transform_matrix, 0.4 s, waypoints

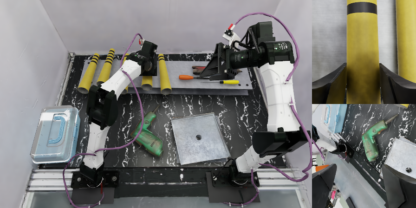R 293 -153 366, 30 78 -55, 36 -63 -69, 72. L 506 82 121, 64 -4 -77, -3 -100 2, 48. Camera -174 33 940, 51 1 -86, 0 -100 -1
right matrix: 0.884 0.357 0.303 0.293 -0.014 -0.626 0.780 -0.153 0.468 -0.693 -0.548 0.366; gripper: 0.072
left matrix: 0.768 -0.031 0.640 0.506 -0.009 -0.999 -0.037 0.082 0.640 0.023 -0.768 0.121; gripper: 0.048

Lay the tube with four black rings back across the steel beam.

right matrix: 0.881 0.365 0.302 0.293 -0.010 -0.623 0.782 -0.153 0.473 -0.692 -0.545 0.367
left matrix: 0.800 -0.022 0.600 0.496 -0.018 -1.000 -0.013 0.087 0.600 0.000 -0.800 0.106; gripper: 0.003
